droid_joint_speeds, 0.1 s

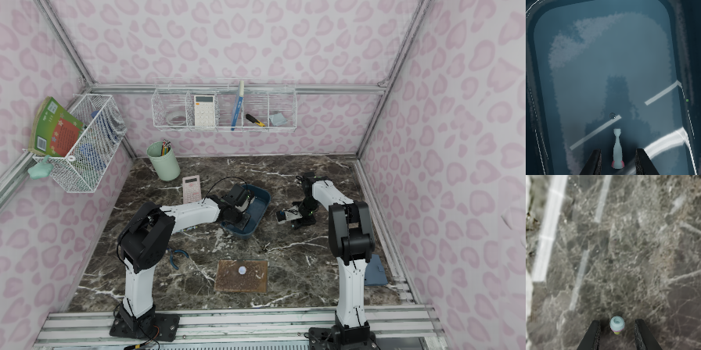R joints 12 126 95 -62 -20 -100, 382 -164 15, -13 31 -94, 93 36 -1, 29. L joints -34 117 77 -26 -3 -5, 386 49 18, 36 -19 -91, -48 -88 0, 29. Camera -91 -70 877, 64 5 -76, 7 -100 0

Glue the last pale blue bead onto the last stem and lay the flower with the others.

[0.00, 0.00, 0.00, 0.00, 0.00, 0.00, 1.00, 0.00, 0.00, 0.00, 0.00, 0.00, 0.00, 1.00]
